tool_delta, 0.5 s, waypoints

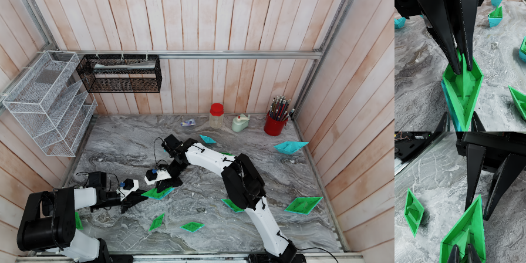R -159 814 393, -62 66 -43, -56 1 83, 11. L -219 837 377, 90 35 26, 27 1 -96, 19. Camera 901, 0 76 65, 100 1 0

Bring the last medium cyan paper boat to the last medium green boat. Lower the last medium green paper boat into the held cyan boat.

R496503499499501500511 L500500500500500500497
